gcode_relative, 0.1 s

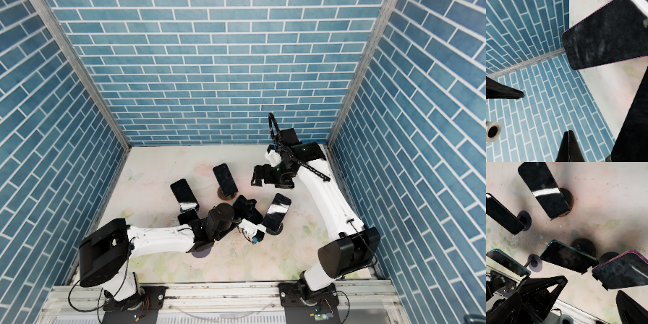R 303 -160 257, 21 42 -88, 14 -91 -40, 93. L 269 -118 185, 69 -68 -26, 4 39 -92, 0. Camera -124 -76 884, 65 -1 -76, -2 -100 -1

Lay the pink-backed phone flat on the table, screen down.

T2 G91 G1 X-2.1 Y-3.4 Z-2.2 A-2.2 B2.9 C2.2 S0.0
